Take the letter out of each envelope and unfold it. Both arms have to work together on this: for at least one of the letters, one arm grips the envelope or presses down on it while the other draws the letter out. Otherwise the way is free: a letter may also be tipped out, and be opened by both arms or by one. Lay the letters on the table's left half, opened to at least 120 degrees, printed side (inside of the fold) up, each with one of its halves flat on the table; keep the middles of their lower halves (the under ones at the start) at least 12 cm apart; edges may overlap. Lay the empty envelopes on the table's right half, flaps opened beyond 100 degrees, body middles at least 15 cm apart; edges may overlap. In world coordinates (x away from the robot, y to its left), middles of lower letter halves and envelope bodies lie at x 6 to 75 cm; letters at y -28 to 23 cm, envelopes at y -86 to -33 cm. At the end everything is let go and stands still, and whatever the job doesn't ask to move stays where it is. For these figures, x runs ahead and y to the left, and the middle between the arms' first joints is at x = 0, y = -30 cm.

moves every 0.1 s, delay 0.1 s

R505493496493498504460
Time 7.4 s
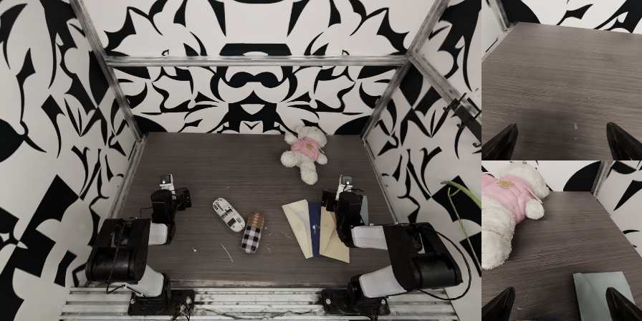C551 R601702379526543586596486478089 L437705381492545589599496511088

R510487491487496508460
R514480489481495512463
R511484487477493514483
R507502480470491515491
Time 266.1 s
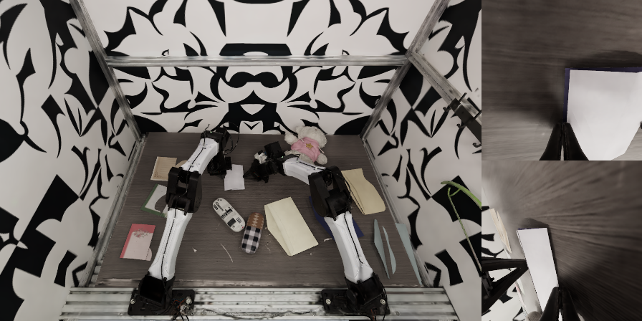C551 R508723411425565512564576489000 L483721409512599501599488509000

R500503499 L505500500
R499503499 L505500500
R499503499 L505500500
R499503499 L504500500
R499503499 L504500500
R499503499 L504500500
R499503499 L504500499
R499503499 L504500499
R499503499 L503500499
R499503499 L503500499
R498503498 L502500499
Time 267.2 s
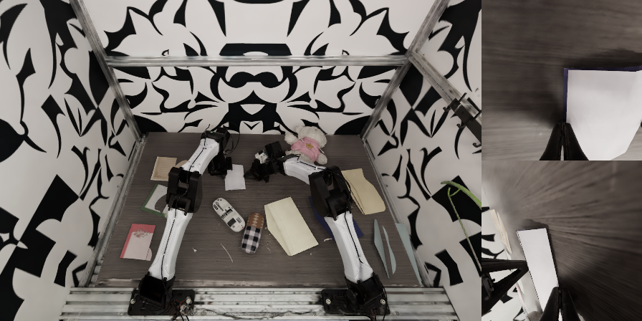C551 R509723411425565512563576488000 L484722409513599500599488509000

R498503498 L502500499
R498503498
R498503498
R498503498
R498503498 L503500499
R497503498 L505500499
R497503498 L506499500
R497503498 L506498500
R497503498 L507496501
R496503497 L507495501
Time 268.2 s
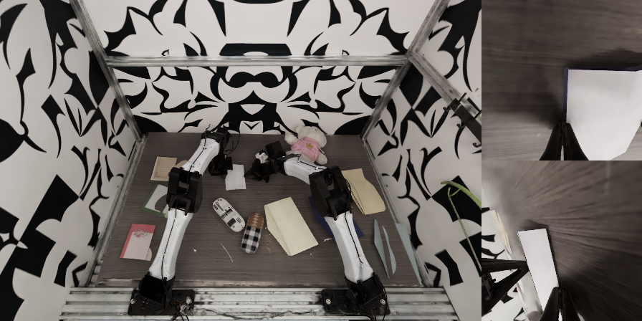C551 R509723411425564512563576488000 L484722409513599500599487509000

R496503497 L507495501
R496503497 L506495501
R496503497 L502495501
R496503497 L499495500501501498500
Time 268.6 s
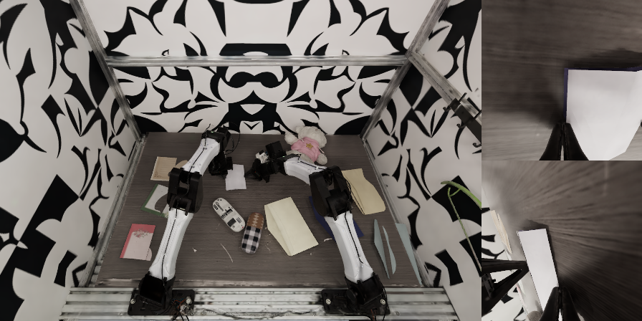C551 R509723411425564512563576488000 L484722409513599500599487510000

R496503497 L492495500502501497500
R496503497 L485494498501501497500
R496503497 L485494499
R496503497 L483493499501501494500
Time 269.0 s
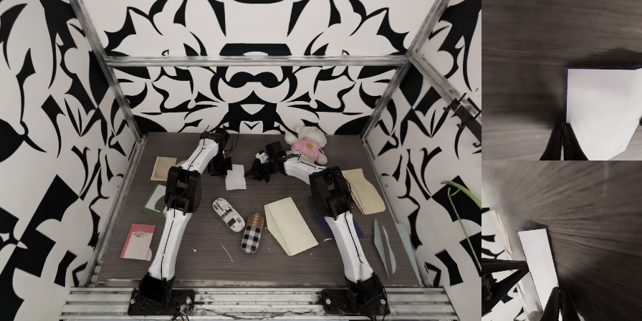C551 R509723411425564512563576488000 L484722409517599501598483509000

R496503497 L480493498501500490500
R496503497 L478492498502500485500
R496503497 L476492500502500482500
R496503497 L475491502503499480500
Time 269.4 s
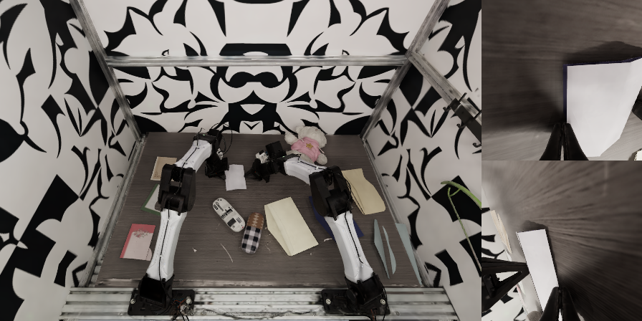C551 R509723411425564512563576488000 L484722407533594500594467508000

R496503497 L474490505505498480500
R496503497 L474490506506498481500
R496503497 L474489507506498481500
R496503497 L475490508506498486500
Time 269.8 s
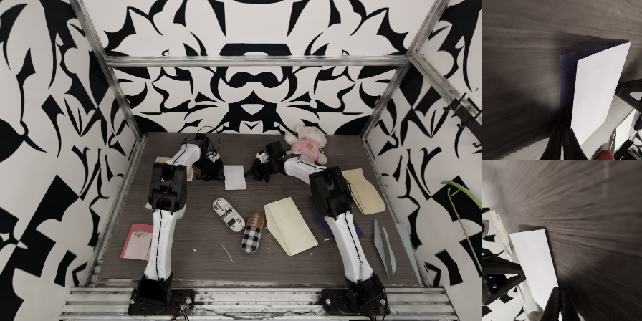C551 R509723411425564512563576488000 L484722406558581499581442508000

R496503497 L476490509506497490500
R496503497 L479492510506497497500
R496503497 L481495510505497501500
R496503497 L479496510505497505500
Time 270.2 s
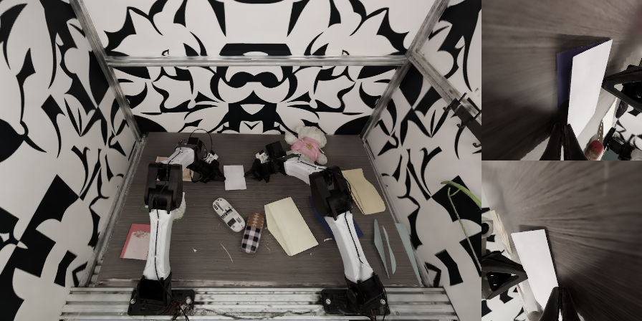C551 R509723411425564512563576488000 L485721406571570500570429507000

R496503497 L477498509504496507500
R496503497 L475499507503496508500
R496503497 L474500507502496508500
R496503497 L474499507502496508500
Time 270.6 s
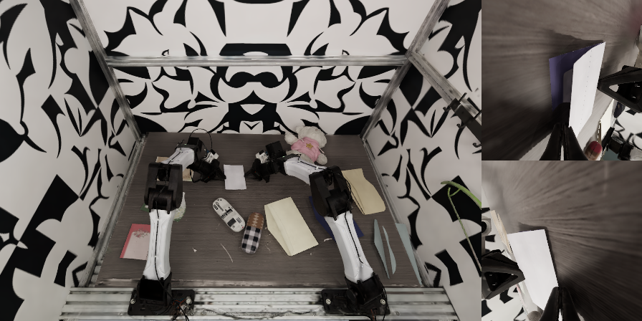C551 R509723411425564512563576488000 L485720406573569501568427506000

R496503497 L473498507502496508500
R496503497 L476499506502496508500
R496503497 L478499505502496508500
R496503497 L485497503502498507500
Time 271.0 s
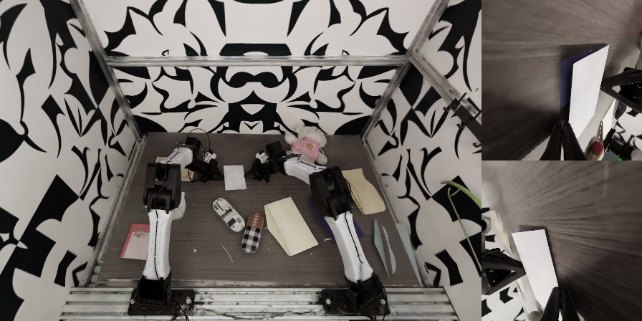C551 R509723411425564512563576488000 L482721407572570503570428507000

R496503497 L493497501501499505500
R496503497 L498499500500500503500
R496503497
R496503497 L501501499
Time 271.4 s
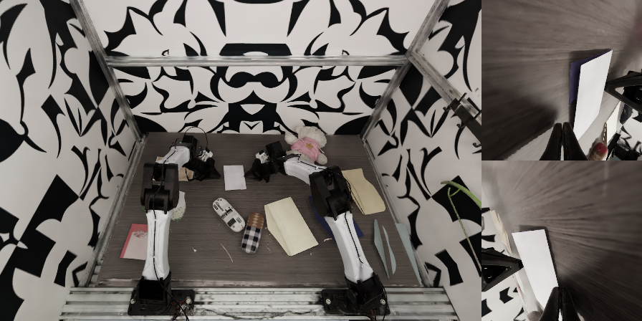C551 R509723411425564512563576488000 L479720408568573505573432507000

R496503497
R496503497
R496503497
R496503497
R496503497
R496503497
R496503497 L502501501
R496503497 L502502501
R496503497 L503503501
R496503497 L505504502
R496503497 L509504502
R496503497 L513504502
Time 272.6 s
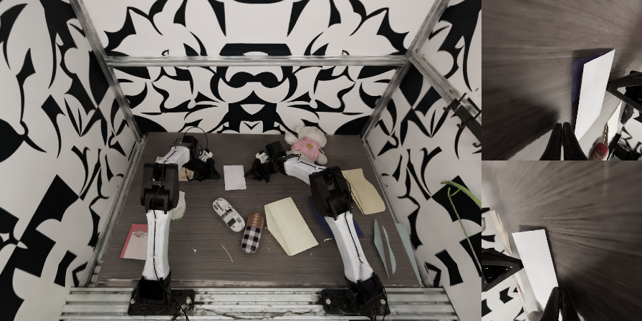C551 R509723411425564512563576488000 L479720408567574505573432507000

R496503497 L511504502
R496503497 L511504503
R496503497 L509504503
R496503497 L509504504
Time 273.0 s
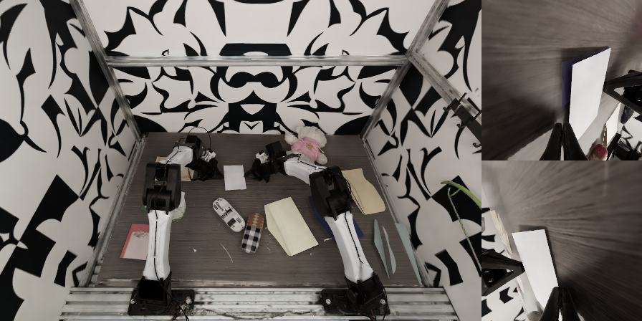C551 R509723411425564512563576488000 L482720408568574505573432506000

R496503497 L510505504
R496503497 L511505504
R496503497 L511505504
R496503497 L510504504
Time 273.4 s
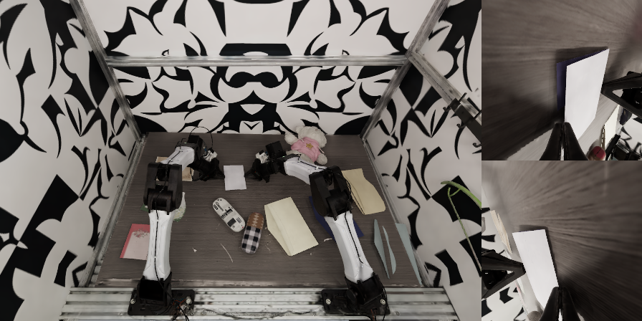C551 R509723411425564512563576488000 L484720408567574505573432507000

R496503497 L510504503
R496503497 L509504503
R496503497 L507504503
R496503497 L504504504
